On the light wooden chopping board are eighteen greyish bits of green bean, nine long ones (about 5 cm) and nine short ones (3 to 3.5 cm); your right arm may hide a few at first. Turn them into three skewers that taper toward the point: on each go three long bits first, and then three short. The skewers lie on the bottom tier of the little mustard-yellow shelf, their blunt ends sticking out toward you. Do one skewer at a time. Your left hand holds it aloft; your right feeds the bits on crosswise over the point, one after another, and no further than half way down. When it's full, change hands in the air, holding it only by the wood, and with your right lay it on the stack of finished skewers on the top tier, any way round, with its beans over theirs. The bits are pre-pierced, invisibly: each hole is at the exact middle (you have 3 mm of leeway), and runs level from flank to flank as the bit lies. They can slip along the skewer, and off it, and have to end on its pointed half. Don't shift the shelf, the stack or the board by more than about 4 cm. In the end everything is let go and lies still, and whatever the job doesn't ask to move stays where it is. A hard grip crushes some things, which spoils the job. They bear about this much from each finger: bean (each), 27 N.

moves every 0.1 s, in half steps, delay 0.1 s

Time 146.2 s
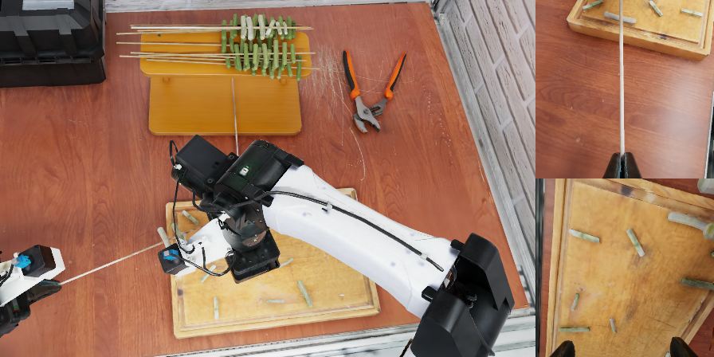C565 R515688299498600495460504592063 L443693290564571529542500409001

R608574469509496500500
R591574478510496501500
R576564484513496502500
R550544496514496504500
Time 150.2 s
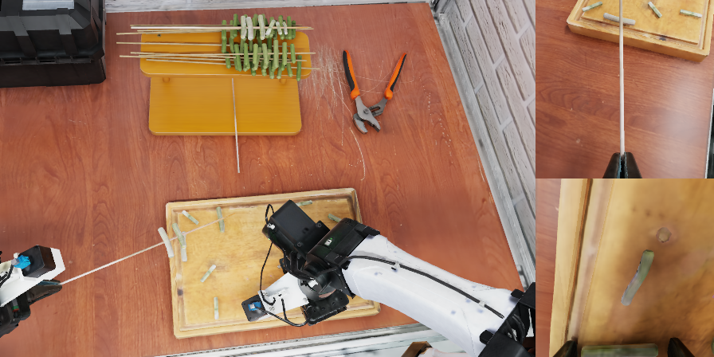C565 R538712292500600501459500591058 L443693290564571529542500409001

R500500500499502498494
R499500498499502498494
R501500497499502498494
R501500497499502498494
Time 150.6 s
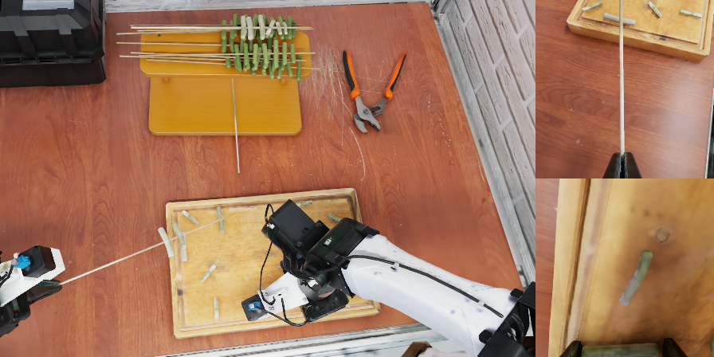C565 R538712293500600501459500591050 L443693290564571529542500409001

R501500497500500500494
R501500497498500501495
hold
hold
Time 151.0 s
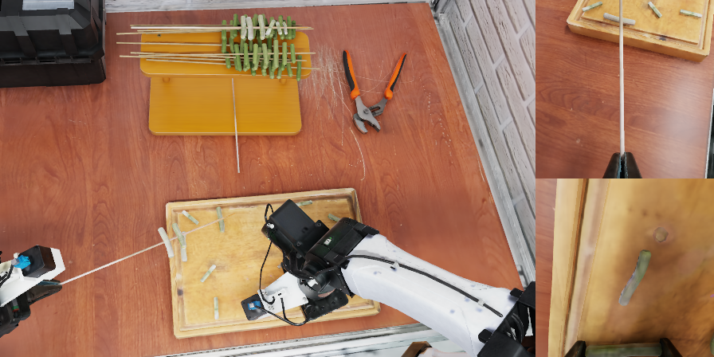C565 R538712292501600500459500591046 L443693290564571529542500409001

hold
R501480497498500501507
R501460497
R489434513
R473412533
R445416571
R433434591500498500500
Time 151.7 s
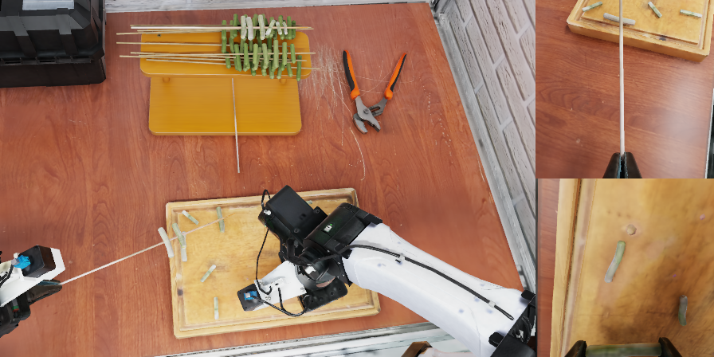C565 R534701298499600502460498592046 L443693290564571529542500409001

R424454603495496496500
R421456607496494497500
R429456596497492499500
R440458583497494499500
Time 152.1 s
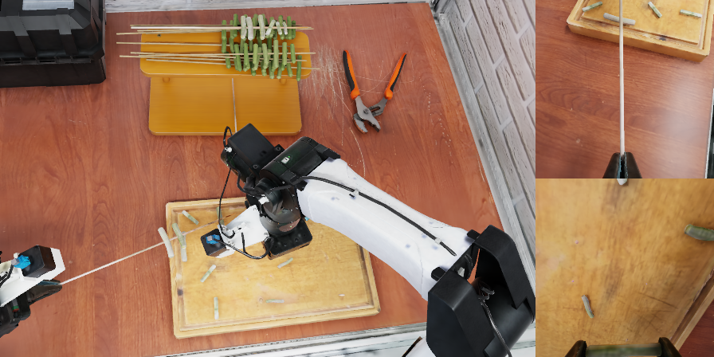C565 R519696317500600501460499592046 L443693290564571529542500409001

R455468543496494497500
R464476513496494497500
R480484488496496497500
R485488481
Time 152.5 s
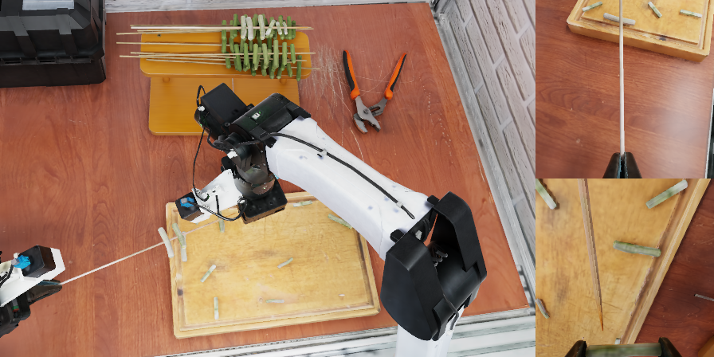C565 R512693323500600500459500591046 L443693290564571529542500409001

R487490484
R489490492
R492490498
R493490499
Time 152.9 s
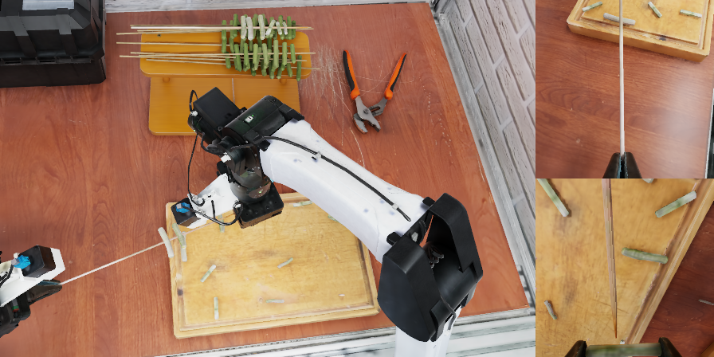C565 R512693322501600500458501591046 L443693290564571529542500409001

R493490499
R493490499
R493492499
R495494498
